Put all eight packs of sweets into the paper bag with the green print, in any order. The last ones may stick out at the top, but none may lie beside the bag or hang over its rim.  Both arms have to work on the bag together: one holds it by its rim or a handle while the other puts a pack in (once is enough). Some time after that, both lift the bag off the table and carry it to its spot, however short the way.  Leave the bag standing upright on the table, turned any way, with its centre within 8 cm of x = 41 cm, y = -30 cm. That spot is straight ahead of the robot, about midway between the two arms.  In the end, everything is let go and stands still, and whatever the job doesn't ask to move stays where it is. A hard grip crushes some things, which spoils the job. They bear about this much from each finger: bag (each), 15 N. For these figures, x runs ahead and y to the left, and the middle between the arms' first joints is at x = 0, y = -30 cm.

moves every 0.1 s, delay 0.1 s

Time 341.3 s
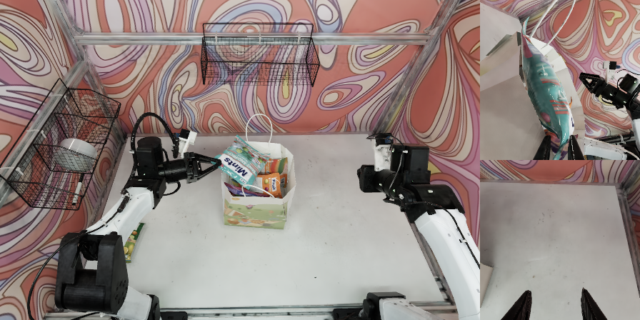C550 R592653362501565576600498500040 L487651367595512529522409464014

hold
hold
L500499500501500500506
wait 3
L500499500500500500514
hold
L500500500500500500496
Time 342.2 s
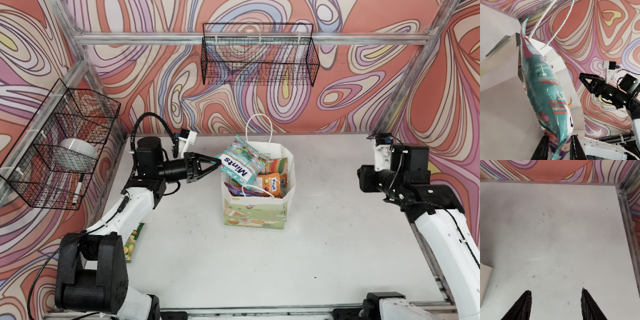C550 R592653362501565576600498500040 L487651367595511529522410463022

L500501500499500500490
L500502500499500500495
hold
L500502500
hold
L500502500499500500495
L500502500499500500495
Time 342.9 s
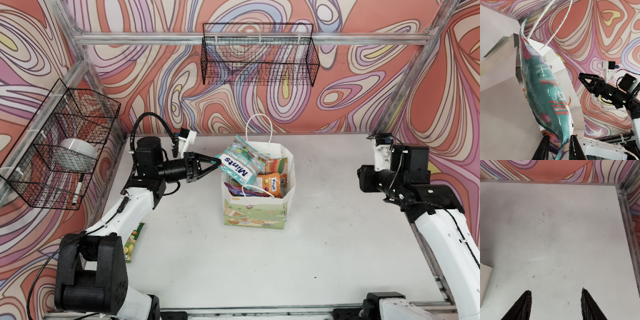C550 R592653362501565576600498500040 L487650367595511529522410463016

hold
L500502500499500500507
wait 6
L500497502504503503500
L501492503509505506500
L501487505514508508500
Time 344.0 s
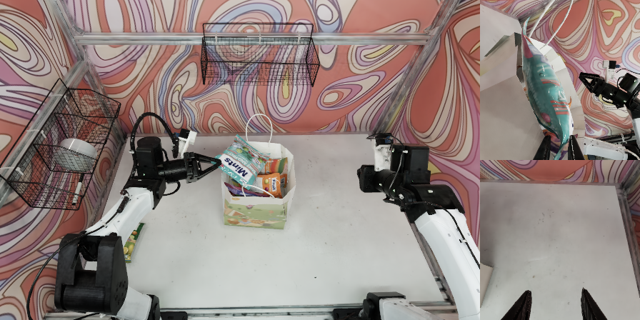C550 R592653362501565576600498500040 L487650367595512529523410462014

L502485505517509509500
L502486502517511509500
L503487500517512509500
L503488499517513508500
L504489497517513508500
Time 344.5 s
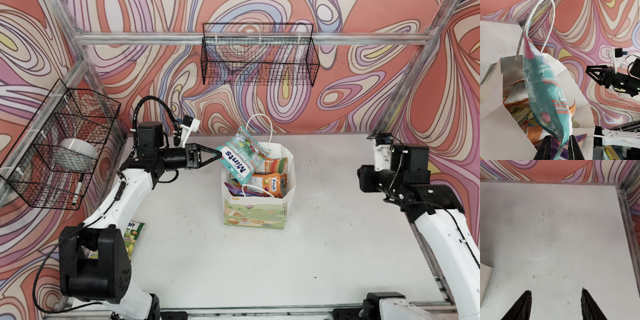C550 R592653362501565576600498500040 L488645371595519525530423444014

L504490495516513508500
L505490493516513508500
L506489493516513508500
L506491493516513508500
L505493494516512508500
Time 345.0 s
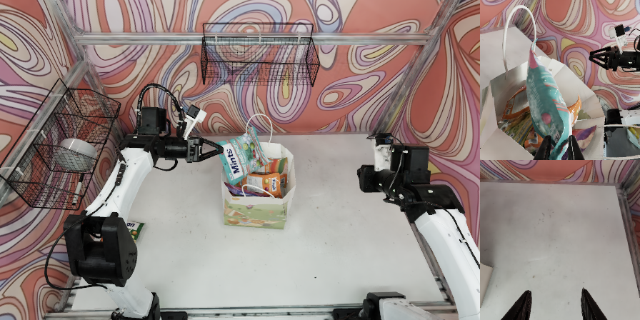C550 R592653362501565576600498500040 L489641372595526517530441425014

L505496494515511508500
L505497494514511509500
L505496495514511509500
L505497495515511509500
L504498494515510509500
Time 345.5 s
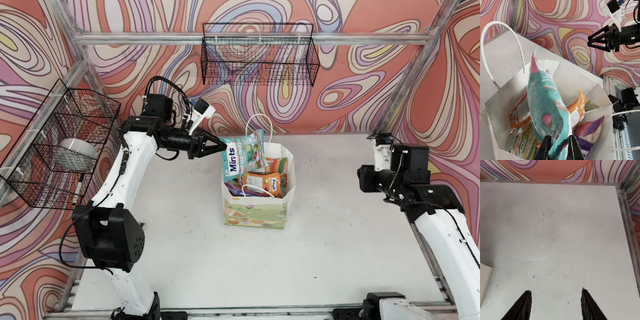C550 R592653362501565576600498500040 L491637372594533511524462411014

L504498494515510510500
L504498495515509510500
L504499496515509510500
L503500495515509510500
L503500496515509510500
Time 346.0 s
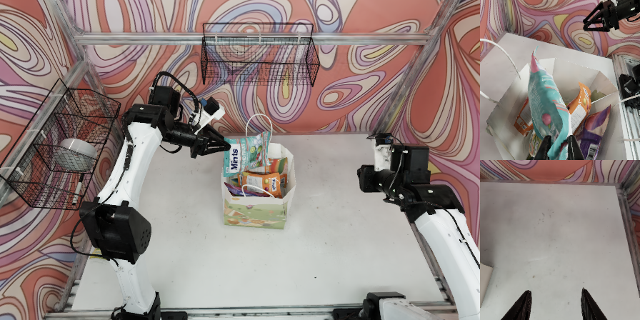C550 R592653362501565576600498500040 L494635370590542508516484403014

L503501496516509510500
L503502496515509510500
L504502496515509510500
L504502497516509510500
L504503496516509510500
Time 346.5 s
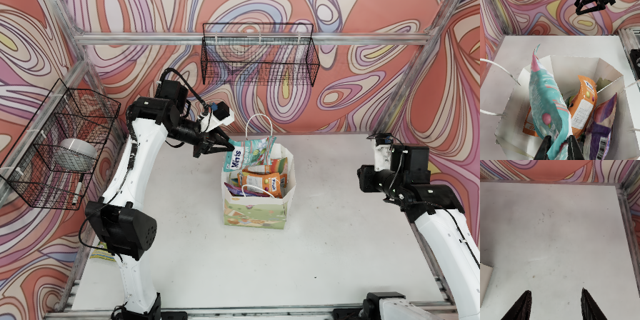C550 R592653362501565576600498500040 L497634369586551508505506400014

L504503496516509510500
L504502496516509510500
L502501497511507507500
L502501497511506507500
L502502497511506507500
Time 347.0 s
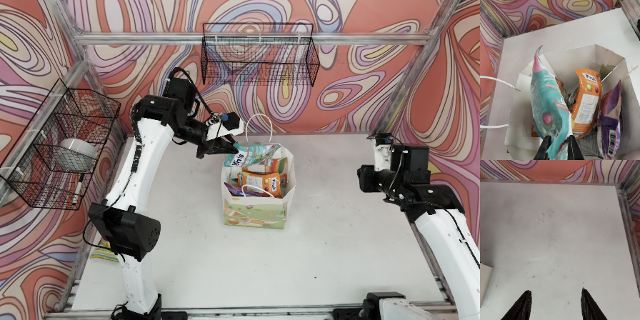C550 R592653362501565576600498500040 L500635367581559509493525403014

L502502498510505506500
L500500498507504504500
L498498499504502502500
L498497499
L498497499
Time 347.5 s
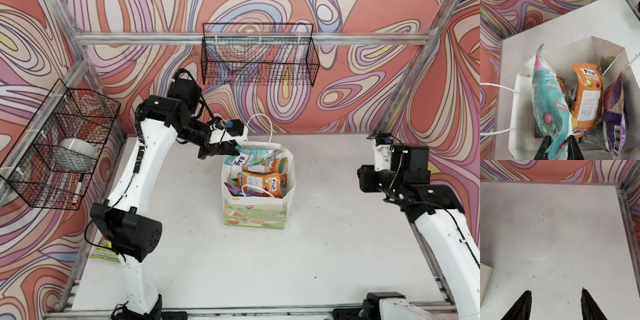C550 R592653362501565576600498500040 L501636366578562509486532406014

L498496499
L498496499
L499497499
hold
hold
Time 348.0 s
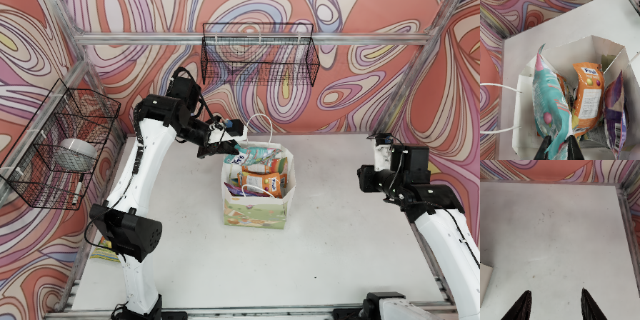C550 R592653362501565576600498500040 L500635366577563511486534407014

hold
L501503500
L502506501
L503508501
L504510502
L504508502
L504504501
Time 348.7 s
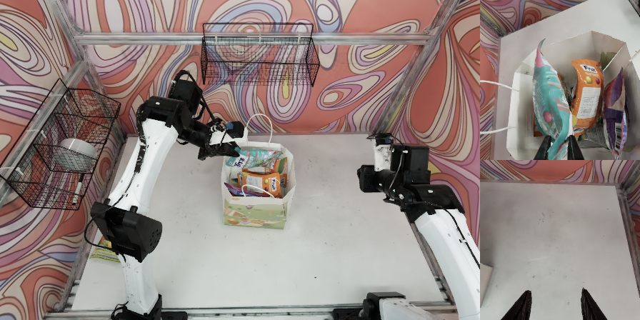C550 R592653362501565576600498500040 L501638367577563509485531406014

L505502501503500499500
L505501501504499498500
L504500501504499498500
L504500501504499499500
L505501503503499499500
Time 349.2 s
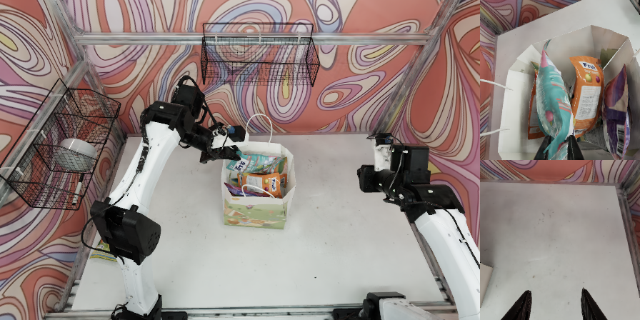C550 R592653362501565576600498500040 L501642367577563508485530406014

L505502503
L504503503
L503504503503499499500
L503502503503499499500
L503502503503499499500
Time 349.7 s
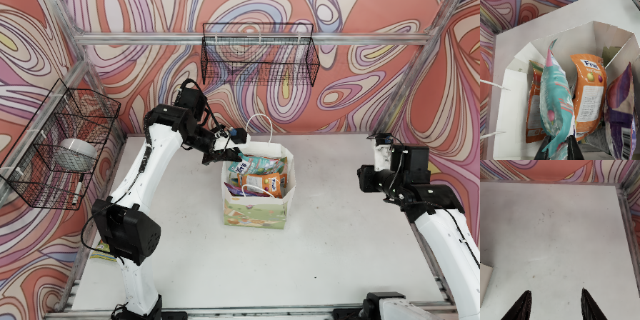C550 R592653362501565576600498500040 L502645368577563508485530406014

L503502503503499499500
L503503503503499499500
L504505503
L504507504
L504507504
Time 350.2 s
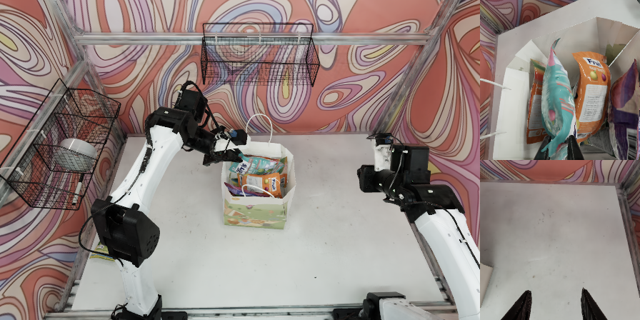C550 R592653362501565576600498500040 L503646369577563509486532406014

L504506503
L503506503
L503506502
L503506502
L500500500
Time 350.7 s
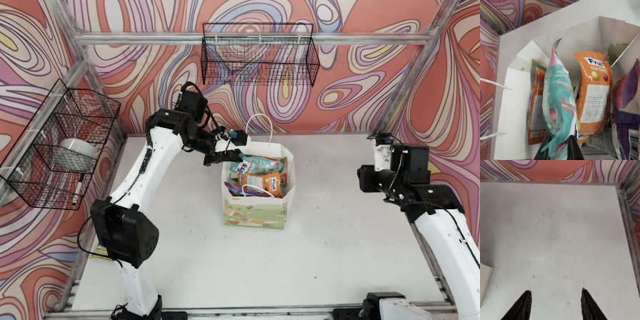C550 R592653362501565576600498500040 L503646369578562510486533407014

hold
hold
hold
L500500501500500500514
L500500502500500500506
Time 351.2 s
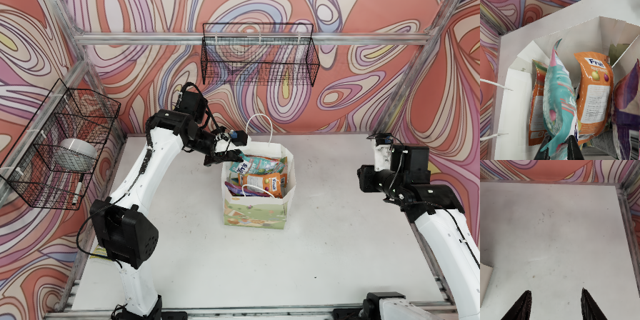C550 R592653362501565576600498500040 L503646369578562511486533407016

L500500503500500500509
L500500504
L489495503
L478490502
L467487500500500500500
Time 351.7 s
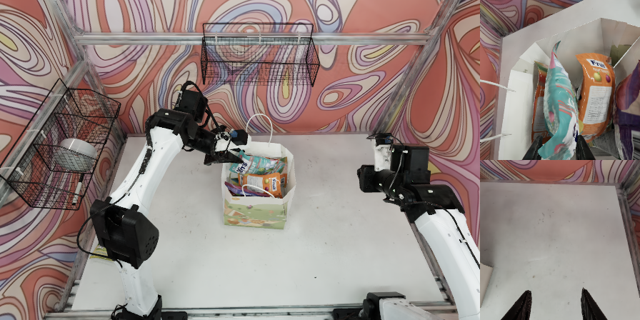C550 R592653362501565576600498500040 L503645370578561512486535407027

L459486498500500499500
L457490495501501498500
L458492493502502496500
L466493492502503496500
L472498491500498499500
